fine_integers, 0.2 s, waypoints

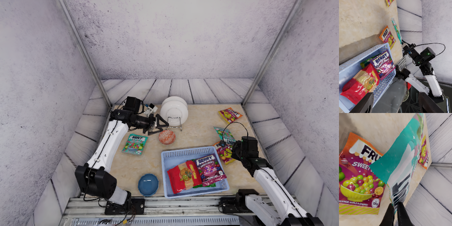R 283 -322 129, 74 -10 -67, 59 -37 72, 3. L 294 98 311, 8 -87 -48, -14 -48 86, 59. Camera -125 68 900, 66 0 -75, -1 -100 -1
28258,-32185,12912,20725,13314,8376,294,29435,9845,31108,20709,-924,1698,5933

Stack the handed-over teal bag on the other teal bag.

31860,-23412,18369,17289,16532,12633,0,28790,9843,30177,20861,-730,1081,6012
